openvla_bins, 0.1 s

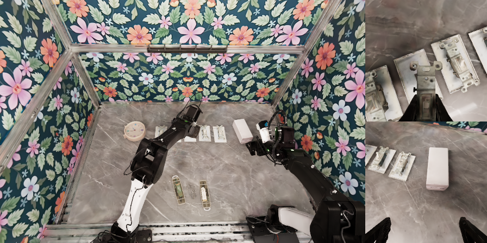R 352 102 907, -21 -9 97, 96 -20 18, 91. L 50 54 1041, 19 14 97, 93 28 -23, 20. Camera 923, 2 -61 -79

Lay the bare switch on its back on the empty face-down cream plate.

128 128 128 128 128 128 254 128 129 133 128 121 120 0
